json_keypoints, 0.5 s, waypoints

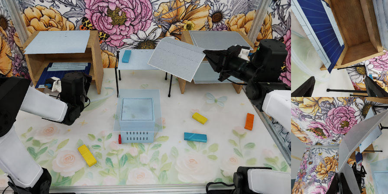R 332 -211 341, 78 63 -1, 0 -1 -100, 2. L 417 251 155, 95 17 -25, 30 -38 88, 86. Camera -246 11 664, 75 -3 -66, -3 -100 2
{"right": {"points": [238.2, -286.4, 342.3, 331.6, -211.0, 352.4, 331.6, -211.2, 330.5]}, "left": {"points": [302.3, 230.8, 184.6, 432.5, 230.7, 201.2, 401.0, 270.7, 107.9]}}

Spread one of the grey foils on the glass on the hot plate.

{"right": {"points": [237.9, -258.2, 299.1, 303.4, -157.6, 309.3, 303.4, -157.6, 289.3]}, "left": {"points": [289.8, 277.6, 150.2, 413.2, 298.9, 189.5, 398.5, 311.5, 84.9]}}
